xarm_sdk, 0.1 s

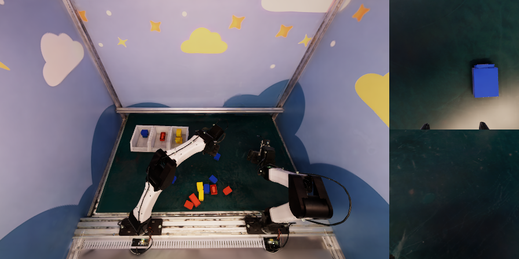R 369 -350 63, 76 -20 -62, -27 -96 -1, 97. L 380 -52 96, 34 -18 -92, -49 -87 -1, 39. Camera -113 48 908, 63 -1 -78, -1 -100 0
right.set_servo_cartesian([369.1, -349.7, 62.8, -178.6, -51.9, -16.8])
right.set_gripper_position(846)
left.set_servo_cartesian([380.1, -51.5, 95.7, -179.4, -22.5, -29.6])
left.set_gripper_position(343)

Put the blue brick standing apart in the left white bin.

right.set_servo_cartesian([369.2, -349.6, 63.0, -178.5, -52.0, -16.9])
left.set_servo_cartesian([365.1, -69.9, 87.0, -180.1, -21.6, -33.3])
left.set_gripper_position(339)
